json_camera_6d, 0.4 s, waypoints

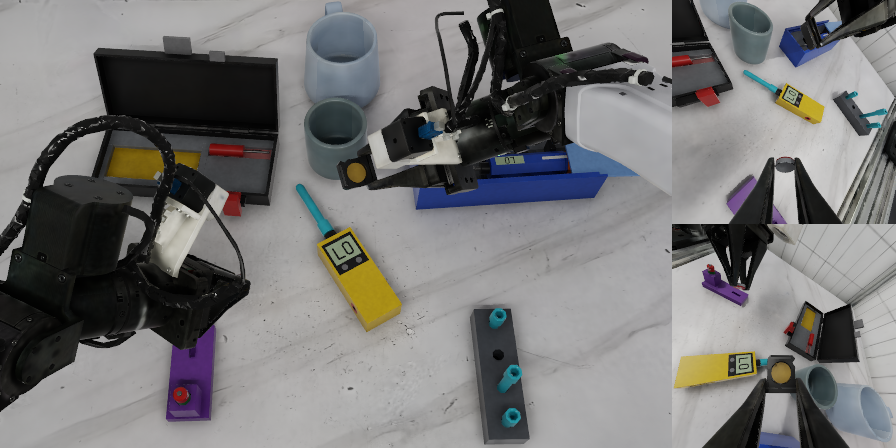R 41 -59 685, -85 27 45, -27 -96 6, 29. L -103 60 655, 63 -2 78, 74 31 -59, 19. Camera 703, -1 -47 -88
{"right": {"position": [0.041, -0.059, 0.685], "rotation": [-0.445, 0.071, -0.893, -0.274, -0.960, 0.060], "gripper": 0.029}, "left": {"position": [-0.103, 0.060, 0.655], "rotation": [0.227, -0.952, -0.206, 0.744, 0.306, -0.594], "gripper": 0.019}}

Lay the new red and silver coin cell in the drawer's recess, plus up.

{"right": {"position": [0.053, 0.010, 0.683], "rotation": [-0.593, -0.001, -0.806, -0.450, -0.830, 0.331], "gripper": 0.023}, "left": {"position": [-0.079, 0.024, 0.650], "rotation": [0.164, -0.802, -0.575, 0.525, 0.564, -0.637], "gripper": 0.013}}
